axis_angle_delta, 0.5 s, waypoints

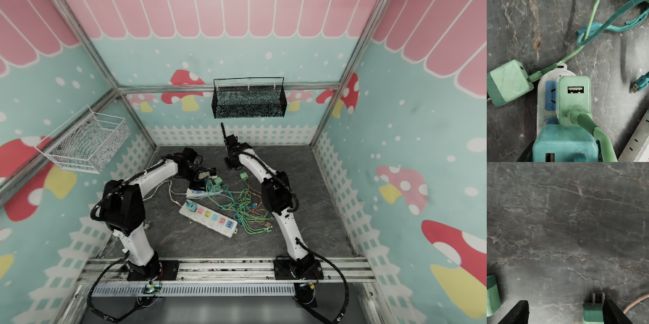R 501 -20 93, 41 18 -90, 42 -91 1, 57. L 363 123 85, 3 -45 -89, -99 -13 3, 40. Camera -58 -76 795, 63 0 -77, -1 -100 0

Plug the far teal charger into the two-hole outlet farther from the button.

right rotation: 0.24 -0.89 0.39 0.3; gripper: 5.8
left position: 0.3 0.1 -0.2; rotation: 0.71 -0.69 -0.14 0.6; gripper: 0.0
